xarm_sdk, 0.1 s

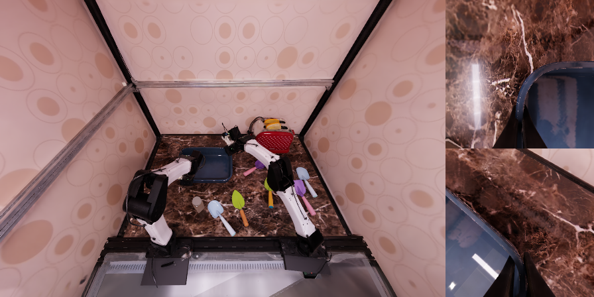R 537 23 61, 41 34 -85, 58 -81 -5, 12. L 320 283 57, 14 39 -91, 99 -3 14, 3. Camera -54 64 798, 64 -1 -77, -1 -100 0
right.set_servo_cartesian([536.7, 23.0, 60.7, -176.6, -32.0, 33.6])
right.set_gripper_position(116)
left.set_servo_cartesian([320.3, 283.1, 56.7, 171.0, -22.9, 91.9])
left.set_gripper_position(34)

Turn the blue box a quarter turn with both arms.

right.set_servo_cartesian([529.3, 37.7, 55.6, -171.9, -32.4, 32.6])
right.set_gripper_position(0)
left.set_servo_cartesian([307.8, 295.7, 54.8, 172.5, -24.5, 93.8])
left.set_gripper_position(0)
